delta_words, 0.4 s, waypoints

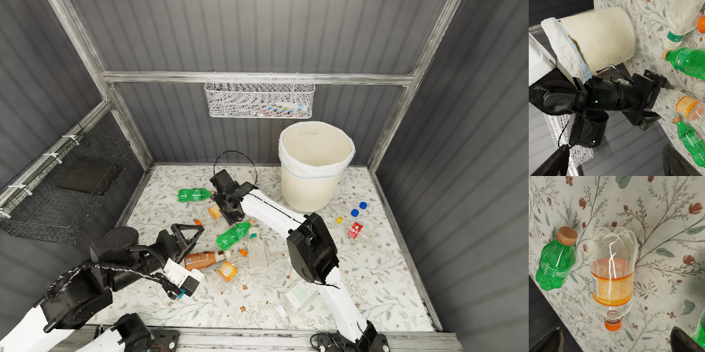R -163 695 475, -39 83 40, 57 56 -60, 73. L -188 527 269, 62 41 67, -48 87 -9, 66. Camera 809, -1 74 68, 100 1 0

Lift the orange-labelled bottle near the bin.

R left 38 down 45 away 21 cw 1 close 5 L tipaway 0 close 1
